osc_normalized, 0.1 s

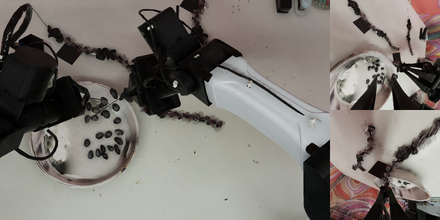R 317 -8 94, 16 47 -87, -91 -28 -32, 10. L 299 94 123, 49 -43 -76, 12 -83 55, 27. Camera 1 2 853, 34 -8 -94, -4 -100 7

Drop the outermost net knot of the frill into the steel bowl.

[0.000, 0.000, 0.000, 0.000, 0.000, 0.000, 1.00, -0.048, -0.021, 0.015, -0.031, -0.014, 0.067, 0.39]
